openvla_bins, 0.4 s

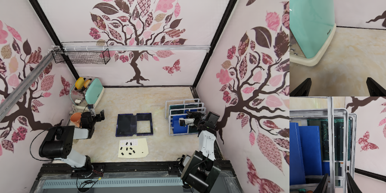R 303 125 831, -31 -34 89, -5 -93 -37, 29. L -382 122 948, -5 -45 89, 100 -7 2, 92. Camera 892, -1 -64 -77

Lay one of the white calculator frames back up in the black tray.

128 128 129 121 128 127 79 128 128 128 128 128 128 255
